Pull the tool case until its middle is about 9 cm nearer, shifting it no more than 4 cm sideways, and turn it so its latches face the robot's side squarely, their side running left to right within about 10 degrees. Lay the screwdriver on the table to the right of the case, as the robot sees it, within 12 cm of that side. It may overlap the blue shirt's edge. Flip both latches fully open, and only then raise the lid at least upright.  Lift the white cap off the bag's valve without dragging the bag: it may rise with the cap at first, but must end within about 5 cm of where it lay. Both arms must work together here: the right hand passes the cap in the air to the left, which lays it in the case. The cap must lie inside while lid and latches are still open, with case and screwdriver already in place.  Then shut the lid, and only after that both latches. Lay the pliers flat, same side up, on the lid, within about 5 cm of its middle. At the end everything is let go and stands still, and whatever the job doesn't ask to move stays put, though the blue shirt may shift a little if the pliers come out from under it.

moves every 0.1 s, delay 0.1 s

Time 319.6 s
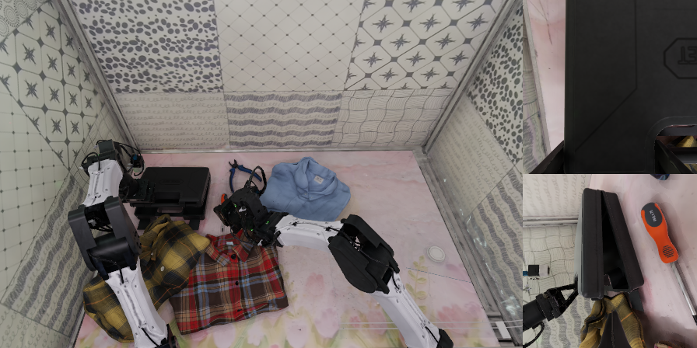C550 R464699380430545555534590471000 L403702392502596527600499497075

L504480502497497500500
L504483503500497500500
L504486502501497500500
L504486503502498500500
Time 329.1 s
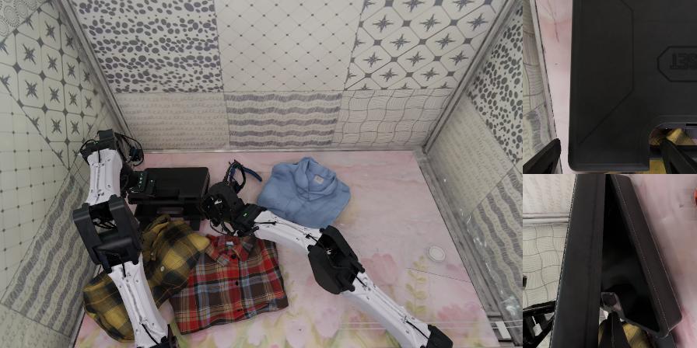C550 R448704389430546555535589471000 L403697393501598522600499500093

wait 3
L501495496
L501491491498500499500
L498481494501502502495
L496471498505504506495
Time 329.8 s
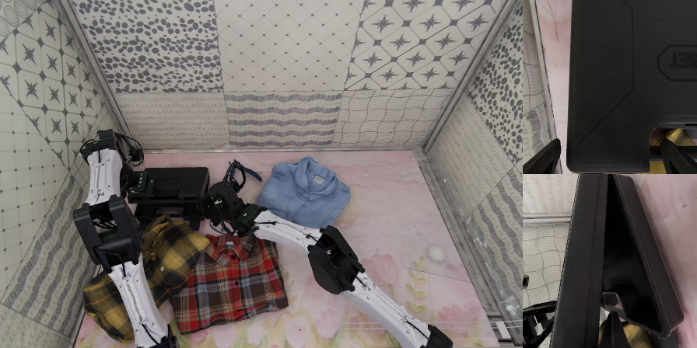C550 R448703389430545555535589471000 L404697392501598521600499500092

L496469501510510510491
L497468501513515514494
L499473498514519516491
L501478499513522517494
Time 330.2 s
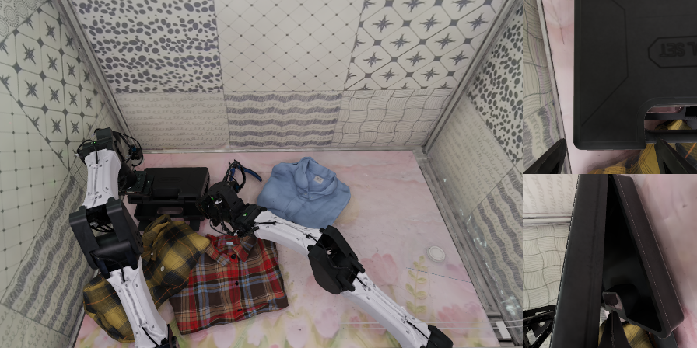C550 R448703389430545555535589471000 L403692391497597526600505493081

L504484501513524517491
L505486502513524517494
L505485501513524517491
L504482502514525517493
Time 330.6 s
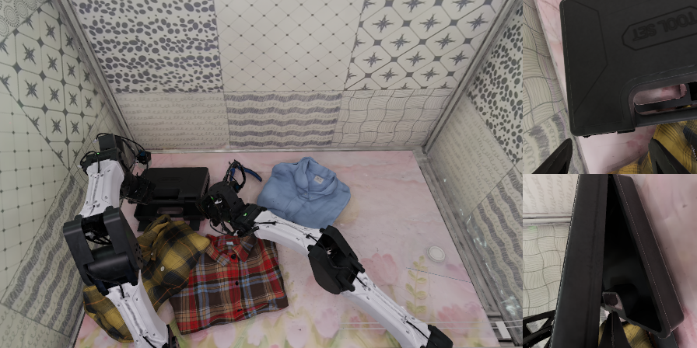C550 R448703389430545555535589471000 L406691387493594535595517473070

L505481503514525517491
L506482502514525517494
L507483502514525517492
L508483502514526517495
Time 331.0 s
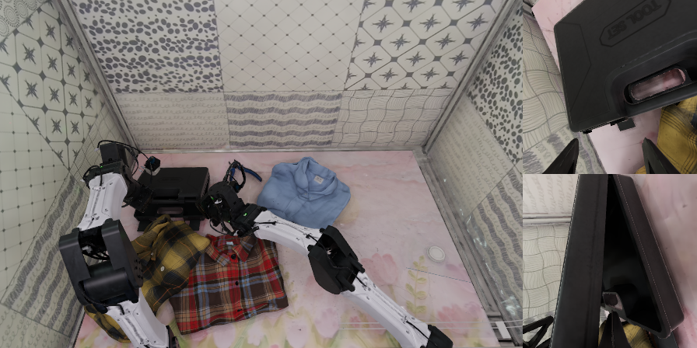C550 R448703389430545555535589471000 L408690385490589545584532456059

L508484505515526517500
L509485507515526517500
L510488509515526516500
L511490511515526516500
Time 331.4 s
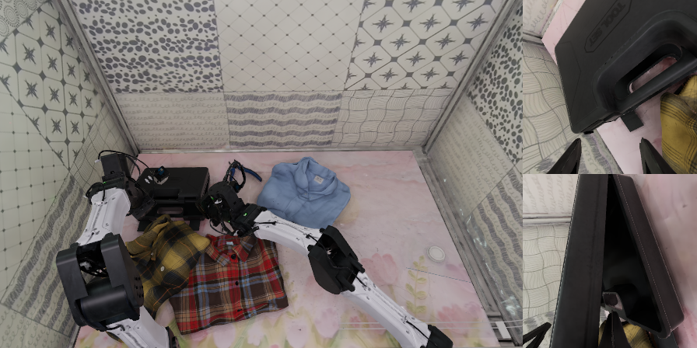C550 R448703389430545555535589471000 L410689383490583554567546442055

L512491512515526516500
L512491512515526517500
L513490512516526517494
L513490512516526517494
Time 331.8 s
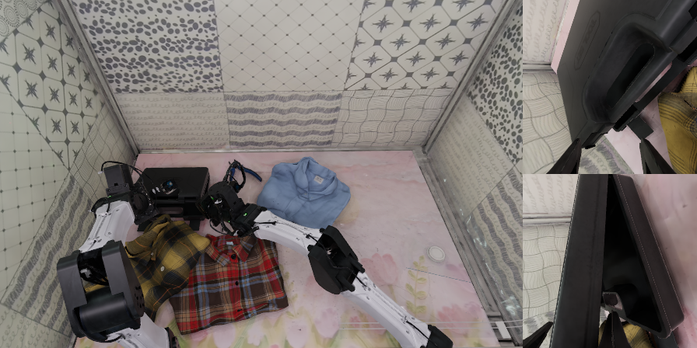C550 R448703389430545555535589471000 L413692383493578563546558433054

L513490511516526517500
L513490511516526517500
L512491510515524516500
L510492511514522516500
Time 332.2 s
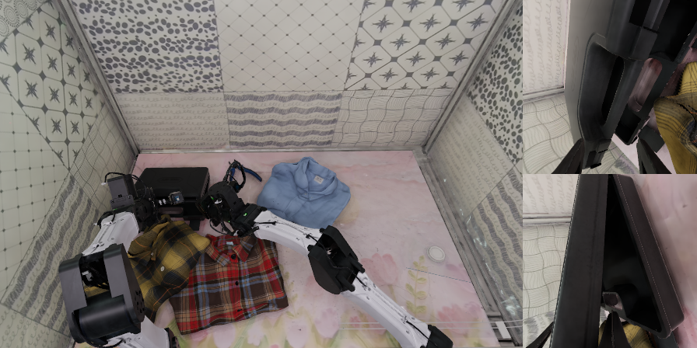C550 R448703389430545555535589471000 L416695385499571570522568431049

L506496515511517513500
L502499518509512511500
L500501515507508508500
L501505514504505505500
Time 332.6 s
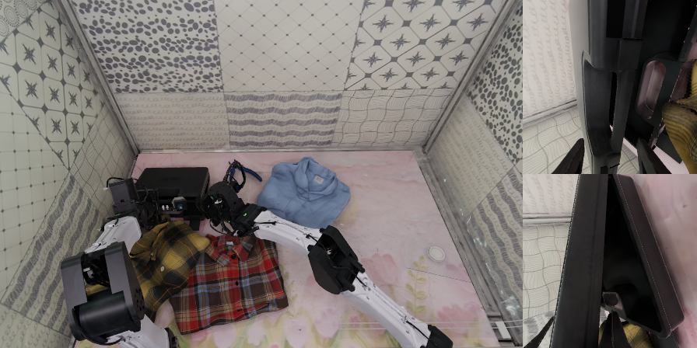C550 R448703389430545555535589471000 L417696388502566575505575434049

L501503513504503503500
L502504513503502502500
L501502514503502502500
L501498513504502502500
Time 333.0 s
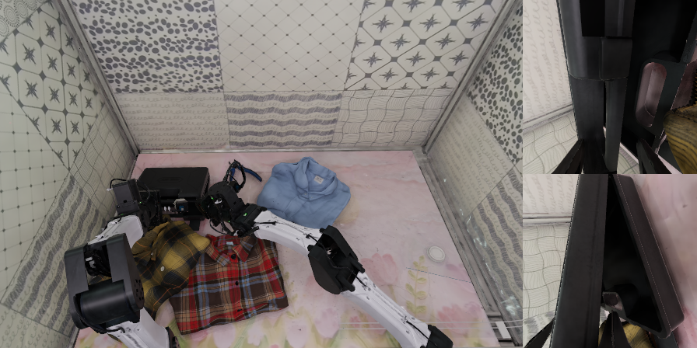C550 R448703389430545555535589471000 L417700390503567574502574433049

L500496512504502502500
L501497511503502502500
L503499510502502501500
L502498509
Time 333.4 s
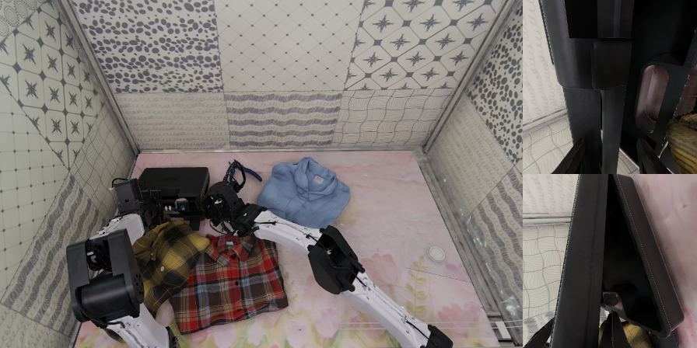C550 R448703389430545555535589471000 L417701391503567574502574433049

L502497507502502501500
L501495507503501501500
L501494506503501501500
L501495506503501501500
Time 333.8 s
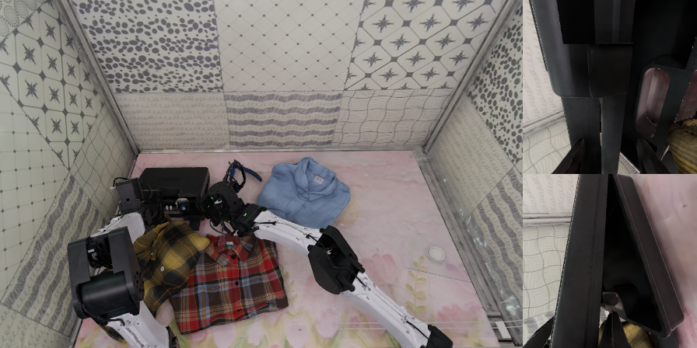C550 R448703389430545555535589471000 L418702392503568574502574432049

L501495506503501501500
L501495505503501501500
L500496504
L500497503
L500498502
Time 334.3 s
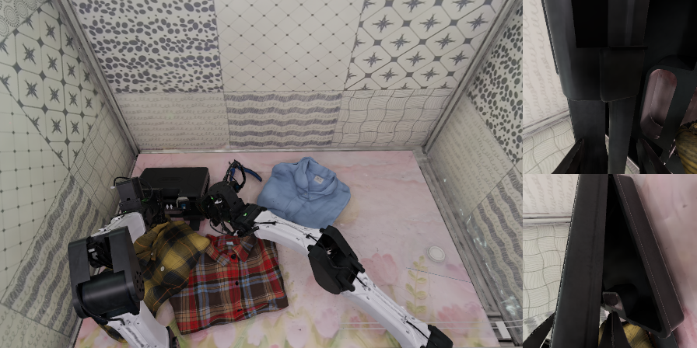C550 R448703389430545555535589471000 L418701393503566575501575434049

hold
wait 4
L501501498498500500500
L502501497496500499500
L502495501495500499500
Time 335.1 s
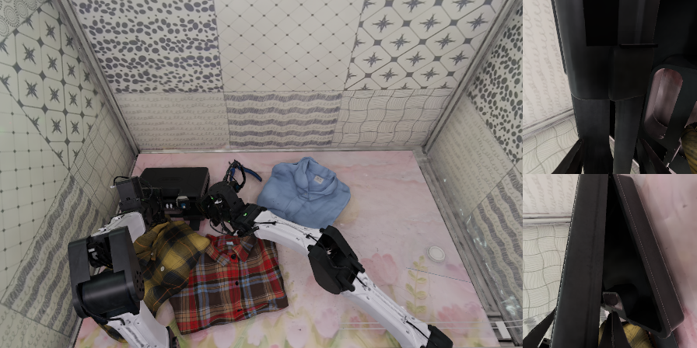C550 R448703389430545555535589471000 L418700393503565575500576434049

L501490504494499499500
R499499500501500501500 L500483509495499499500
R499498500 L500480511494498499500
R500500499501500501500 L499473518497498500500
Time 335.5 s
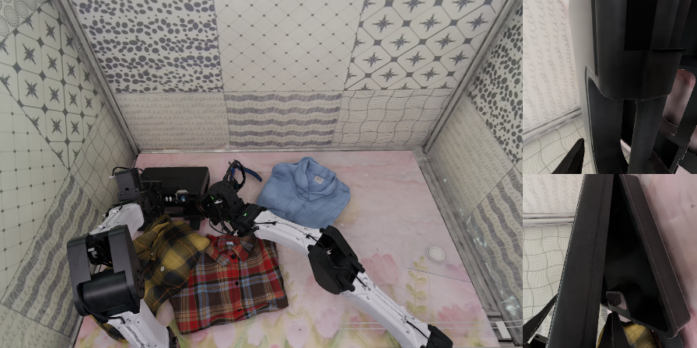C550 R447702390429543556533590472000 L418696396505568573500573432049

R502501498 L499467522
R503505497 L498475516
R508505493499500499500 L498477516500497499500
R513505489 L498477516501497499500
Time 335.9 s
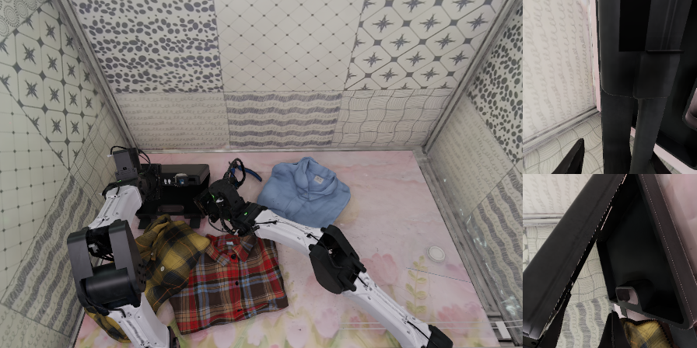C550 R447698390427538557529592475000 L419685404505567574499574433049

R512506489 L498480515
R516498485499499499514 L498475519503497500500
R522496479498498499505 L497472522504497500500
R520503480497498497500 L497477519504497500500
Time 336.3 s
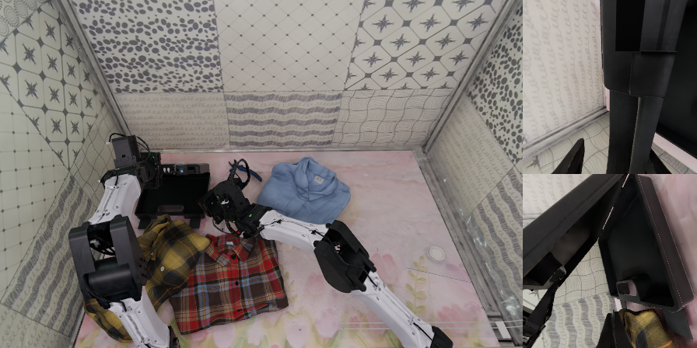C550 R452695386427539557530592475005 L419679410505566575499575434049

R523500480498496497504 L497477521504497500500
R527503479498495495509 L496478522504497499500
R529513478496494492505 L496480522504497499500
R531515480496493490508 L496483520504497499500
